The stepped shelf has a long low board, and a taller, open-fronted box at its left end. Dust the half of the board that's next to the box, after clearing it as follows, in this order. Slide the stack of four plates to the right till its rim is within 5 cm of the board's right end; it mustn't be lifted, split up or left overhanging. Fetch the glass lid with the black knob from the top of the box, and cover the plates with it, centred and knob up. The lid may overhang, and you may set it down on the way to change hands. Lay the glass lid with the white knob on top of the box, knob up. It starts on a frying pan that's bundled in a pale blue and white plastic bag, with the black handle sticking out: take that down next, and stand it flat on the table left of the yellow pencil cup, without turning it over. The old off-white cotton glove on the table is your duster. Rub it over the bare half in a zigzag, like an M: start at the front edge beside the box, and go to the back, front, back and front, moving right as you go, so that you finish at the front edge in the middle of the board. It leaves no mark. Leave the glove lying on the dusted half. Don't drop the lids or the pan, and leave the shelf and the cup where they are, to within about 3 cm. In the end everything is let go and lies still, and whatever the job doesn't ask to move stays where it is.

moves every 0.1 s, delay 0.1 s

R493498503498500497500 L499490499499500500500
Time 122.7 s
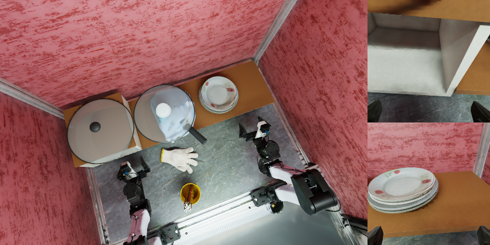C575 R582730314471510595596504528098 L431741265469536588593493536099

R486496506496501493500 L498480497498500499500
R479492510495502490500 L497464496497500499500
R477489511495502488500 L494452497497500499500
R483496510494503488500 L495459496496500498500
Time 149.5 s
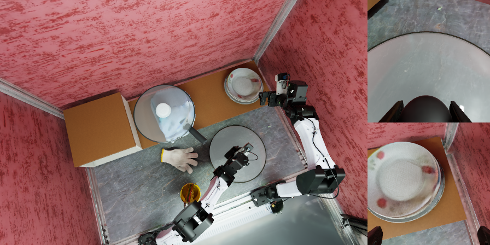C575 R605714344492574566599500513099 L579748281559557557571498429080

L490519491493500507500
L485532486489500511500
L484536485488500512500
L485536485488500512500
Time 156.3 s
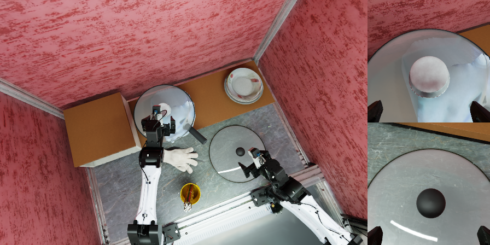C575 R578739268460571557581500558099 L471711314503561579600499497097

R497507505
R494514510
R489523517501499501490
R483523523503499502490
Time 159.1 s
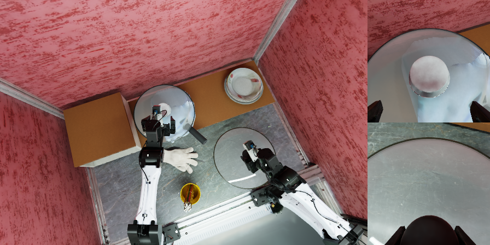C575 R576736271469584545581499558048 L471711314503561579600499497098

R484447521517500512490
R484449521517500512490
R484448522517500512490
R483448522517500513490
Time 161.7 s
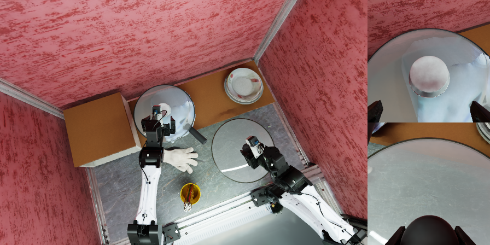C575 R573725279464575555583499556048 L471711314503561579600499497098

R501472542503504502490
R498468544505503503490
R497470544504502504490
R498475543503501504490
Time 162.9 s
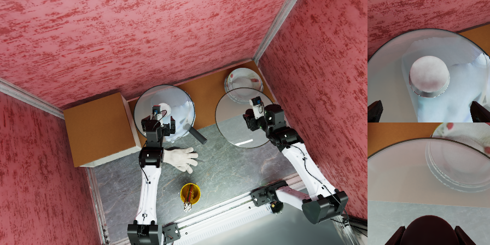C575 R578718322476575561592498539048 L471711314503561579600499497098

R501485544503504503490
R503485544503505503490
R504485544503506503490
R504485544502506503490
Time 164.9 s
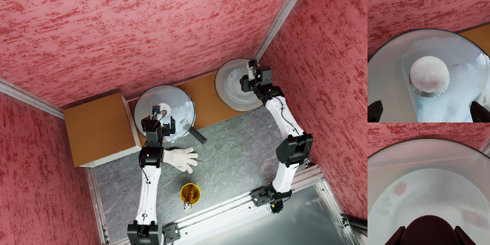C575 R582731370487574566598498521048 L471711314503561579600499497098

R502497498502502502490
R502499498
R502500497
R502499497
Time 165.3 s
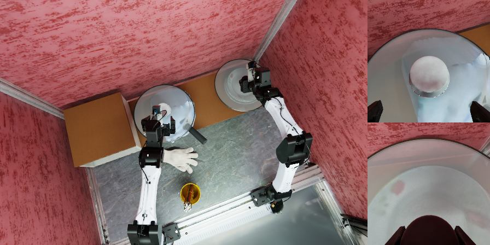C575 R582733370487574566598499520048 L471711314503561579600499497098

R502496497
R502495496
R502495496
R502494495
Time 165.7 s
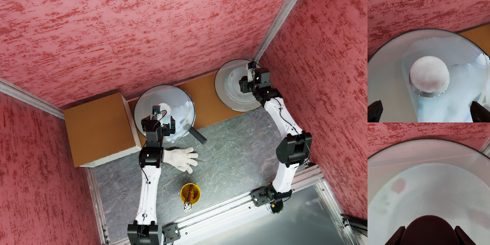C575 R582733371487573567598499520048 L471711314503561579600499497098

R502494495
R502494495
R502494495
R502494495
R502494495
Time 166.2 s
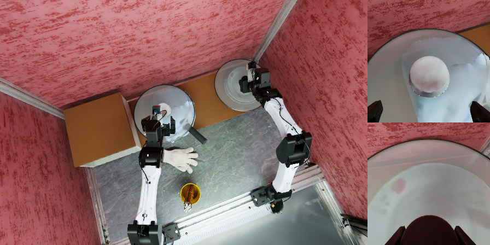C575 R582734371487573568598499520048 L471711314503561579600499497098

R502495495
R501495495
R501495496
R501495497
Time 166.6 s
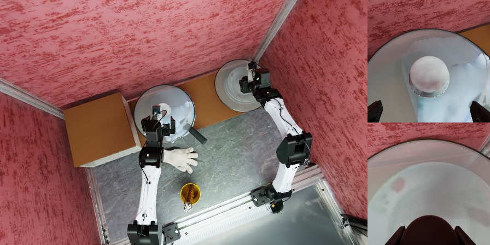C575 R582734370487573567598500519048 L471711314503561579600499497098

R500495497
R500495498
R500495498
R500496500
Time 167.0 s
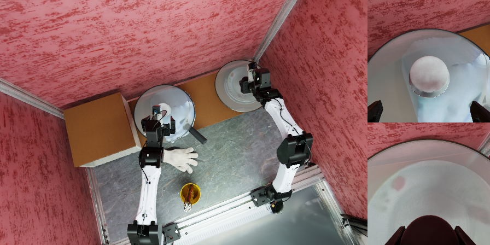C575 R582733369488574567598500519048 L471711314503561579600499497098

R500496501
R500497502
R499497502
R500497502
R500497502
R500497502
R500497502
R500497502
R500497502
R499497502501500500538
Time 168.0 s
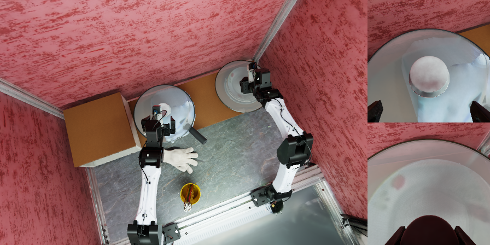C575 R582733369488574566598500519048 L471711314503561579600499497098

R499497502501499500538
R499498501501499500533
R501528492491500498500
R503569486480500496500
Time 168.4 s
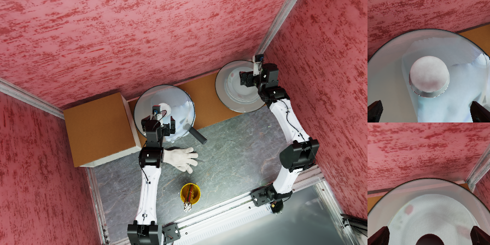C575 R581710374485556582598500519085 L471711314503561579600499497098

R503586484476500495500
R503582484477500495500
R503568485480500496500 L501505509
R502544489486500497500 L502510517
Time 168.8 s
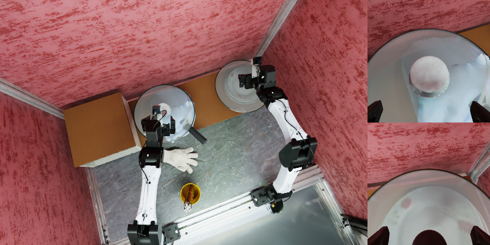C575 R582726372486568572598500519085 L471711314503561579600499497098

R501512490493500498500 L503517529
R501488490 L505525539
R502469487 L505532538
R503453482 L505533532497500500500
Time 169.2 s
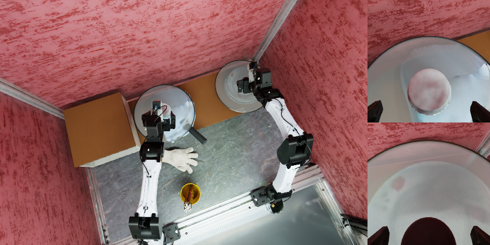C575 R583733368488575565598499519085 L471714323503559581600499497098

R503447484504500501500 L503525522
R503441478506500501500 L503518519
R504444472506500501500 L502516517
R506454463505498501500 L503514514499500500460
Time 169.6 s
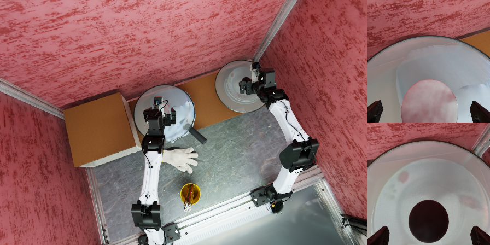C575 R584723363488574566598499519085 L471717328503559580600499497098

R507463458504497501500 L503516510498500500460
R505472457505494501500 L503516506498500500460
R502477458506491502500 L502515505497500500460
R500481459508487503505 L503516505497500500460
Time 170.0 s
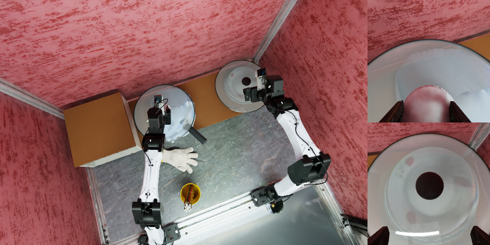C575 R586719347486576564597499523085 L471717329503559581600499497031

R499480462510485504505 L503516505497500500469
R497481464512483504506 L503510503497500500484
R494481465513481504500 L503504499497500500500
R492483465513480505500 L504492495496500500500
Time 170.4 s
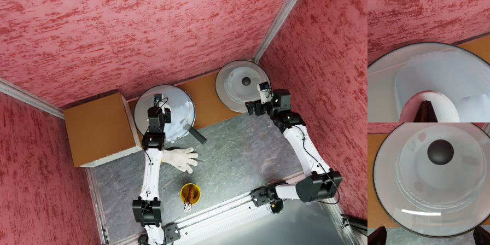C575 R588721333476574563594501535092 L471718331503558581600499497000

R492484465513479505500 L506480492496500500500
R492484467513480505505 L508467491
R492484471512482505505 L508465490
R491484476511484505500 L507470489497500500500
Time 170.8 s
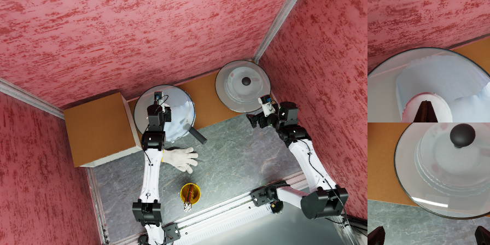C575 R588722321463570561586502550097 L473708330504558581600499496000

R492483486510488504500 L504485489496499500500
R493484489509490504500 L503491490495499500500
R494485490508491503500 L503493490495499500500
R495487488507492503500 L503488492497499500500
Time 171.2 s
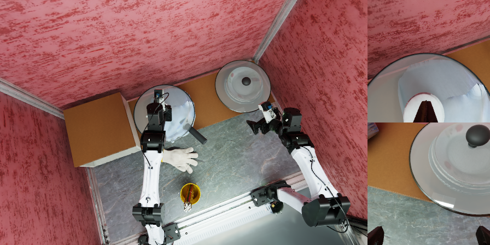C575 R587722316456567560581502558097 L474702328504559581600499496000

R495486489507493503500 L503489493
R495487490506494503500 L503493494497499500500
R496487494506495503500 L503498495496499500500
R496487497506496502500 L503500495496499500500
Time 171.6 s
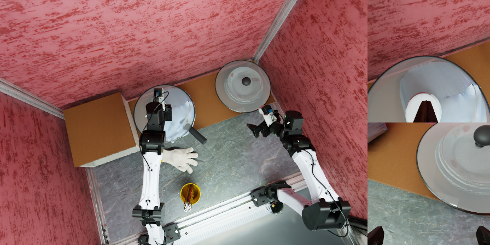C575 R586722313452565559579501562097 L474696328504558581600499496000

R497487498505497502500 L503501495496499500500
R497487499505498502500 L503499494497499500500
R497486499505498502500 L503497495
R497487499505498502500 L502498496
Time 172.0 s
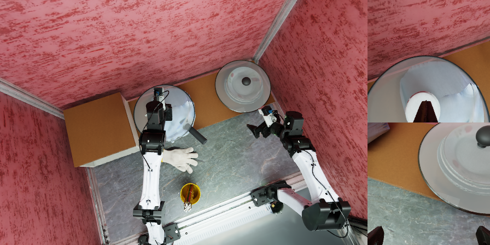C575 R586722313452565559578501563097 L474695327504559580600499496000

R497488500504498502500 L502499497
R498492501503499502500 L502502498
R499497501 L501504498
L502505498
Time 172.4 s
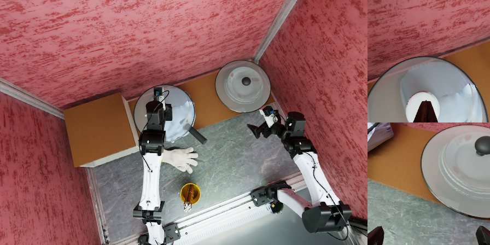C575 R585719313449562560577500564097 L475694327504559580600499496000

L501503498
hold
hold
hold
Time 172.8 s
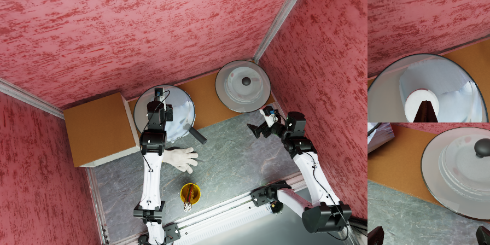C575 R585719313449561560577500564097 L475696326503561579600499497000

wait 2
L499504501500500500514
L499508501500500500512
L498516501500500500528
L496522501500500500519
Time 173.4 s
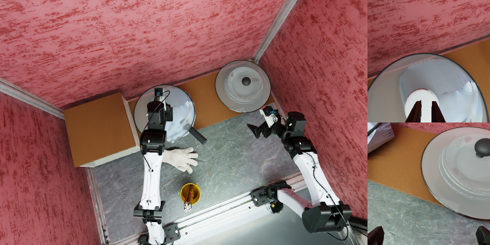C575 R585719313449561560577500564097 L475699327503562578600499497019

L495518500502500500530
L494504501506501500520
L495493501509501499530
L494488502510501499520
